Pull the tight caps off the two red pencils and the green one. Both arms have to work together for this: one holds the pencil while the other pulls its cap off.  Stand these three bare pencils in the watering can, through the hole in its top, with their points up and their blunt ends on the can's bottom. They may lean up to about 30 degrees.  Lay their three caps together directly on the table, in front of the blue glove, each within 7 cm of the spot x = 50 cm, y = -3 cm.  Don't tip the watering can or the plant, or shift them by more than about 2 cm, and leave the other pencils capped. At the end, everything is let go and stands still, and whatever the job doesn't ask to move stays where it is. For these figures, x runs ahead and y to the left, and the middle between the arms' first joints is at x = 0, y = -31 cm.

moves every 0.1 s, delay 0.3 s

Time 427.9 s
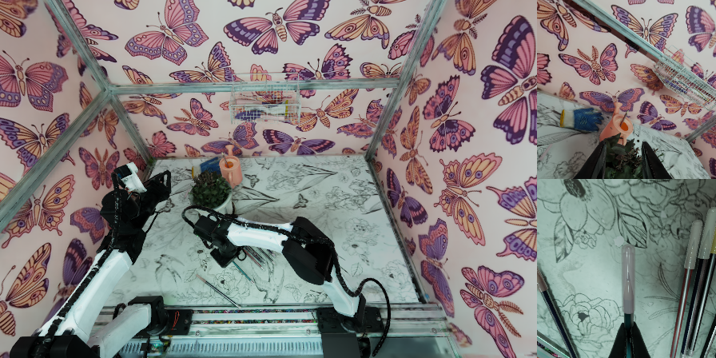C550 R463706328482598512567503574006 L417642371516502599583446488032

R502456525510503527494 L538517485500512500500
R504451531511502527494 L538516486501512500500
R507451533511501527494 L539514485501512500500
R508452533511500525494 L538514485501512500500
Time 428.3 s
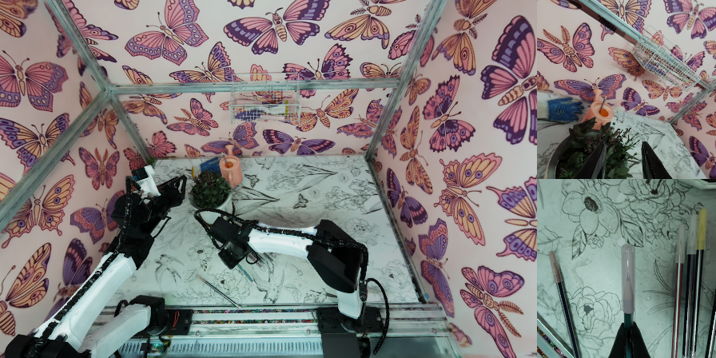C550 R467701329465592518568512573006 L432645367531503595580446475032

R510451533512499525494 L538514486501512500500
R510450532512498525494 L537517487501511500500
R511450530512498525494 L537519488500511500500
R511449530513498525494 L537518488500511500500
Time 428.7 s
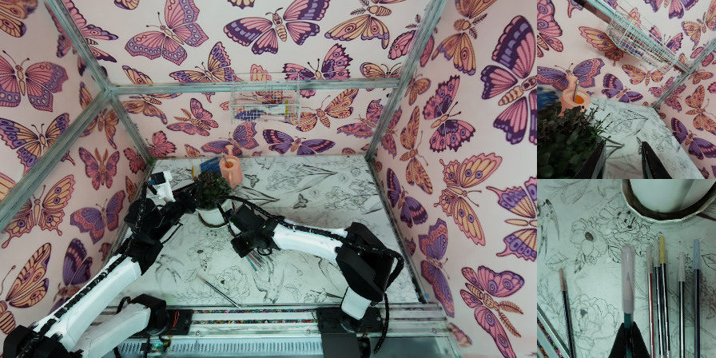C550 R474693337449582526568520571006 L445647363545502589575446463032

R512448529514497525494 L537516488501511500500
R512448528514497524494 L536515488501511500500
R512448527514497523494 L533515490501510500500
R511450524513497522494 L527513492501508500500
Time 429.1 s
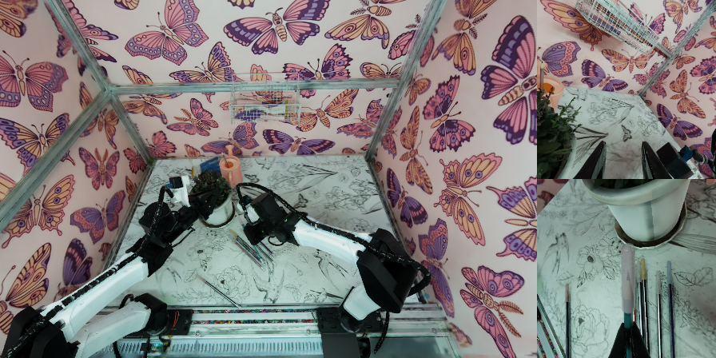C550 R481685346436569532565527571006 L459651359558502582569446453032

R509454520513497520494 L522511494501506499500
R508458516512496518494 L518508495501505499500
R505462512512496515494 L513505496502504499500
R502467508510497512494 L511504498501503499500
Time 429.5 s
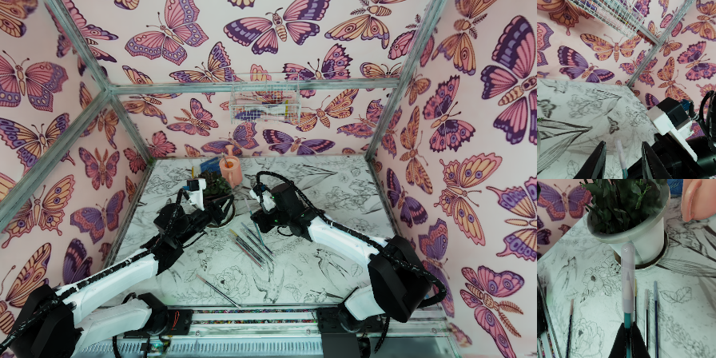C550 R486678354426556538562534571006 L469655356566503575564446446032

R499471504510497509494 L511502500
R499475502509498507494 L511502501
R500477502508498506494 L510499502502501499500
R500478503508499505494 L508496503502501498500
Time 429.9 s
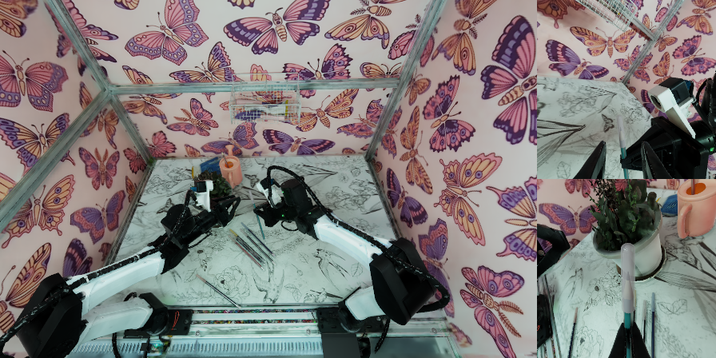C550 R488674356421549538558536573006 L473657356568504573563446444032

R500478503507499505494 L508494503503501498500
R501481503507499505494 L508495503502501498500
R501487503505500503494 L506495501
R500494502503500501494 L503496500
